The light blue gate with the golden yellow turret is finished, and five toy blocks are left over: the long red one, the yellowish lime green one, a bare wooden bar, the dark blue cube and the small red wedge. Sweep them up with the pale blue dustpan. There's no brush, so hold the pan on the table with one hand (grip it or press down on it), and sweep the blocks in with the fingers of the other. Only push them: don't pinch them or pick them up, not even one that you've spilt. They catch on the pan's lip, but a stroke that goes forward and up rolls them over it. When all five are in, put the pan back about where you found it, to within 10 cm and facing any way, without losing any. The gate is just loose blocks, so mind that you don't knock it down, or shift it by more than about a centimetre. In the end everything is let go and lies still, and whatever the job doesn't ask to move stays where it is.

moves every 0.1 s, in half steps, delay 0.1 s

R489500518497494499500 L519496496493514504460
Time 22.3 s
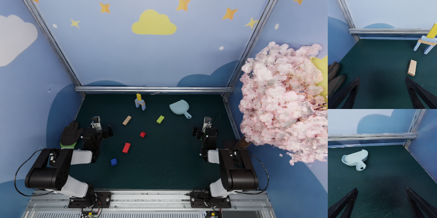C553 R566702371510538592599499489095 L406700371488534593599503511096

R477500536493486499500 L536492491489530509460
R467500551490480499500 L550484490484542512460
R462498558489476497500 L560476492485550513460
R459504553486474496500 L561480493482552513460
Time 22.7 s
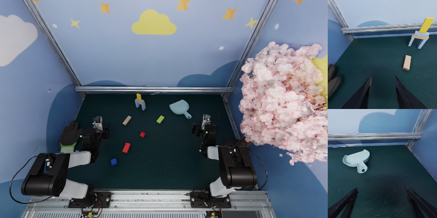C553 R564701377505541591600499495095 L411699369500539592600507497029

R456510548485472497500 L560490489478554514471
R457512545483472498500 L559496483476556514488
R453514543483472498500 L558496481476556514500
R455514542484470495500 L557492479477556513500
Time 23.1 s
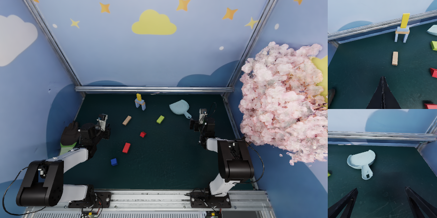C553 R559701385496547588600498506095 L419697368520549585595511471000

R455516539484470495500 L557492479477556513500
R456516536484470495500 L554490477477558513500
R457514533483470498500 L551490476477558513500
R457514533483470498500 L550496474476558514500
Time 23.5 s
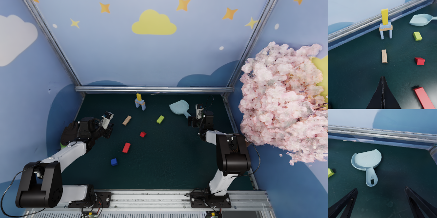C553 R555702392486553584598497518095 L426693368536558573584514447000

R458516531483470498500 L548506471473556513500
R460524527483470498500 L546508467473556513500
R461530524483470498500 L548506466472558511500
R463538523483470498500 L548502466474558510500
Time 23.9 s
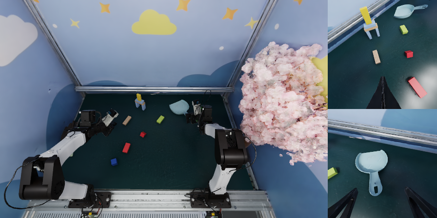C553 R551704398477558578595498530095 L430693367547568556568513427000

R464540525483470498500 L548500464474558510500
R466542521485472497500 L545502461474556508500
R470538517487474498500 L537502461474550508500
R474534510490478499500 L531502462477544504500
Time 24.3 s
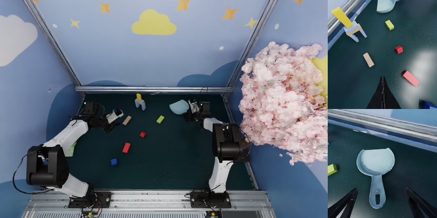C553 R547709403469564571591500540095 L436692366553576537547510412000

R478524506493484499500 L525502463482532501500
R481520506496488500500 L523500467484526500500
R482516508498492501500 L522498469486524499500
R481518511498492501500 L522494478486524499500
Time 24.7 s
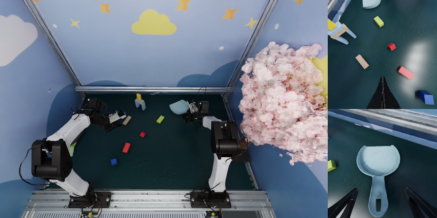C553 R546713403466566567590500544095 L438693364554580525535506406000

R481518511499494503500 L521494481487522498500
R480516514501494502500 L520496479486522499500
R478512514501494502500 L520496478485520497500
R481502515504494503500 L516496480488516495500
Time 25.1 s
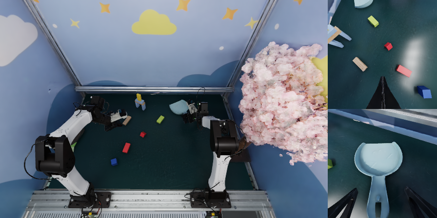C553 R545716404466568566589501545095 L439692364554582517526503404000

R483496514505494502500 L513496479490510494500
R485494511505496502500 L512496480492508493500
R485494511504496503500 L512496484492506493500
R484496509504496503500 L513494486493504492500
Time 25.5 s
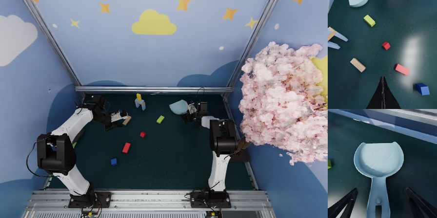C553 R545716404466567566589501545095 L439692362554583514523501403000

R484496509504494503500 L511494491494504494500
R486498508 L509496495
R491498505 L505498497
R497498502
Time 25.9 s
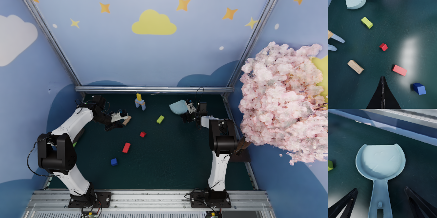C553 R543716405464566566588502547095 L441692361557582512521499402000

hold
hold
hold
hold
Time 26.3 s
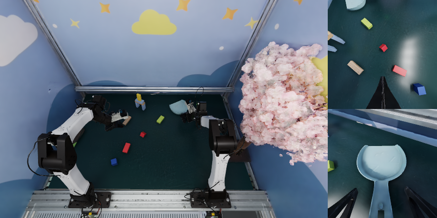C553 R543716405463566566588502547095 L441692361557581511521499402000

R498516501499500498460
R497530502499500498460
R497528502499500498460
R498518501499500498460
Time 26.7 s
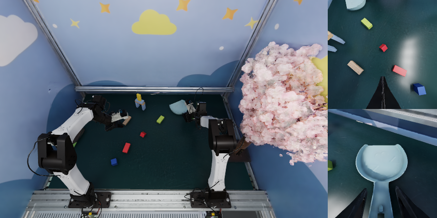C553 R542719406463566565588502548048 L441692361557581511521499402000

R501504502502500499460
R503498501502500499469
R503498501502502499469
R503498501502502499469
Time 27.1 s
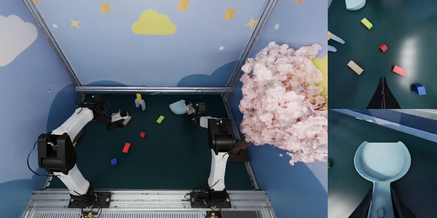C553 R542720406463566565588502548032 L441692361557581511521499402000

hold
hold
R501472490499492498490 L517504514500496500500
R501444481497484499490 L534506527501492497500
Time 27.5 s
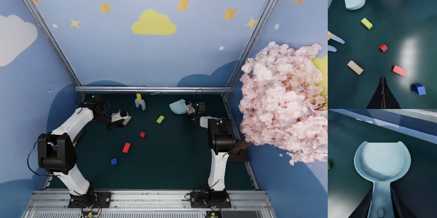C553 R542719406463566566587501548032 L441692361557581511521499402000

R499432478497482499490 L538508531501490497500
R494426460500474500490 L549510550503488498500
R495434446502470499490 L554510564505486497500
R497450433500468500490 L557510573508488498500
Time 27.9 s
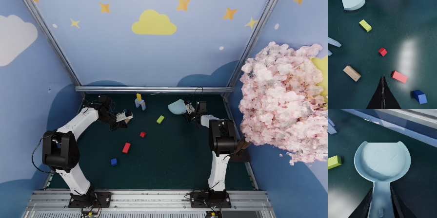C553 R540713402457567561582500558032 L449695364558581510523496403000

R493472419496468500490 L558516575508486498500
R491486411493468499490 L557520576509486500500
R488490410493466499490 L559524577509486500500
R490484416494468501490 L560526579509486500500
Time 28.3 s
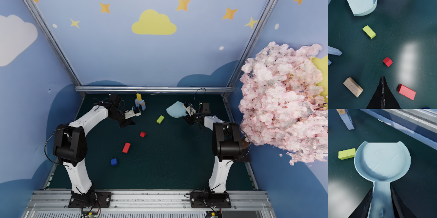C553 R539711392450568553572500569032 L460700372559580511525495403000

R494480423497470502490 L561524580509486500500
R493482426497472502490 L561524580509486500500
R493484430497474502490 L561520580511488499500
R493486438495476503490 L563518579511488499500
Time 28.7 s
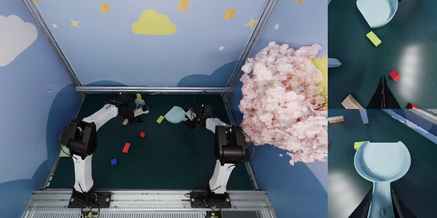C553 R538710383444569546563499578032 L470705381559580513528495404000

R494486441495478503490 L565518578509488500500
R496486447496480505490 L565518578509488500500
R498488451496480505490 L563520575508488498500
R496490456494480506490 L556520567506488499500
